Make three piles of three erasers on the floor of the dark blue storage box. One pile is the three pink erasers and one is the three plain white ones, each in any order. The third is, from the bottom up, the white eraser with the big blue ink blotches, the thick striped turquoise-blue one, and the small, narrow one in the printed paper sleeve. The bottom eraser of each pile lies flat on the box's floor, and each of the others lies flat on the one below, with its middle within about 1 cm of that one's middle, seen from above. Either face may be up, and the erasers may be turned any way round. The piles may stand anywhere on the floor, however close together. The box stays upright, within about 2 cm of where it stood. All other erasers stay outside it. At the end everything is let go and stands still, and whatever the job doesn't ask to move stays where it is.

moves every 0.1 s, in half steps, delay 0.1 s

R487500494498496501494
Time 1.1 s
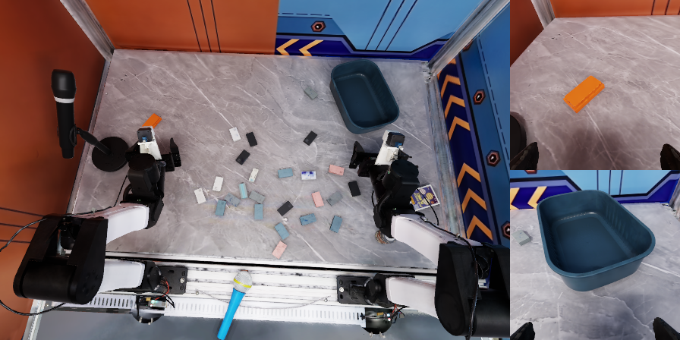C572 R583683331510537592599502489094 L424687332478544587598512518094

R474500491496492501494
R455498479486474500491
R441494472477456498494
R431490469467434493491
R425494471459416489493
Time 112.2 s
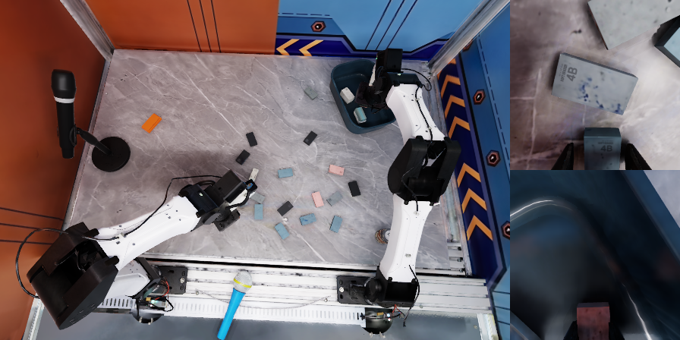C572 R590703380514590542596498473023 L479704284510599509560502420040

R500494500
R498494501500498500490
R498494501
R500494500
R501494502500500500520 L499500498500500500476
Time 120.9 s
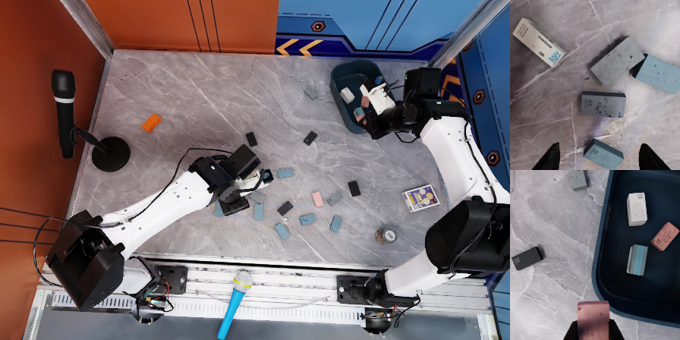C572 R576675347481587545592500539023 L486692292507600506537503407061

R577512627508608497490 L523488502501508490500
R572524623511600498490 L522490500499506491500
R559530595511576495504 L522488500499504491500
R547532570511554495500 L521488498499504491500
R533514546511532495490 L519490499500504493500
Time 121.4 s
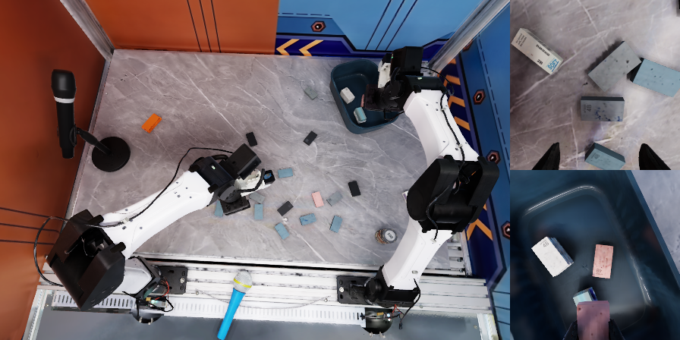C572 R587685367507589546599500485023 L487691292508599506535503406061

R524496539516520494490 L513492501
R518478534517512493504 L507496500
R517472532517510493500 L504498499
R515474526514508493490
R514476524513506494490
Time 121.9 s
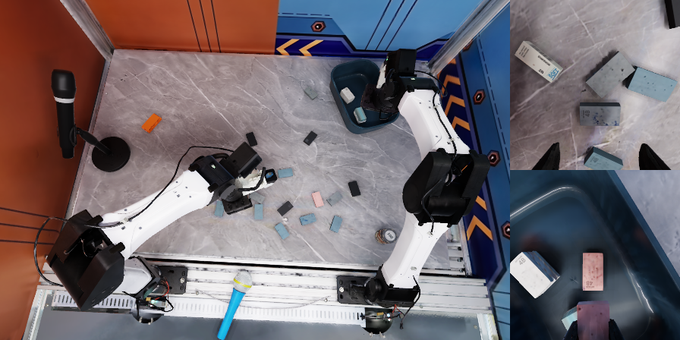C572 R589689369511589545597500476023 L489690292511599506534502406061

R513476523513506494504
R513476523513506494500
R512478521511504495490
R508482516507502496490
R505486511505502497504
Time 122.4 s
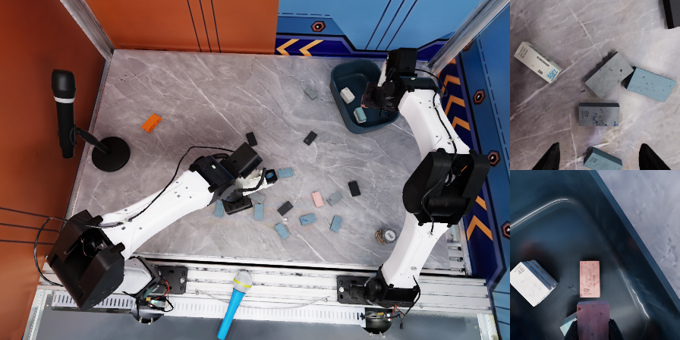C572 R590687371514587548597499474023 L489690292511599506534502406061

R502494503
R501504497498500501490
R497508495
R497506495498498501504
R497506495
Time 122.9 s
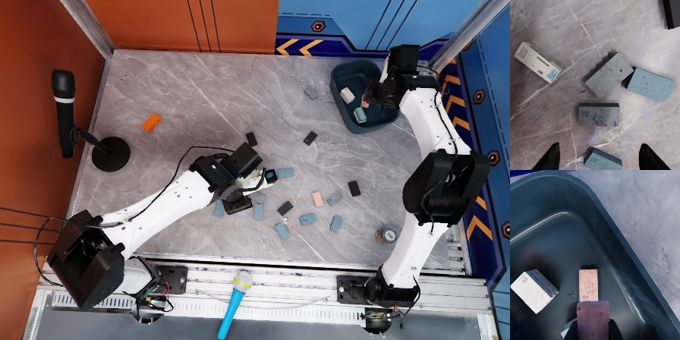C572 R591685373516585550596498473023 L489690292511599506534502406061

R497506495498500501490
R498506497
R498506497498500501504
R498506497
R498506497498498501490
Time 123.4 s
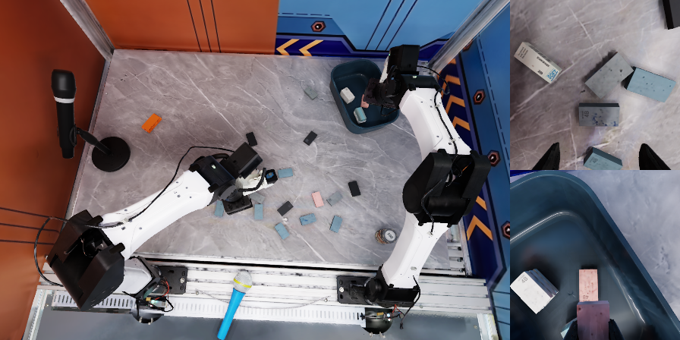C572 R590685373516585550596498473023 L489690292511599506534502406061

R498504497
R497500499500500500504
hold
R499496503500500500490
R501496502
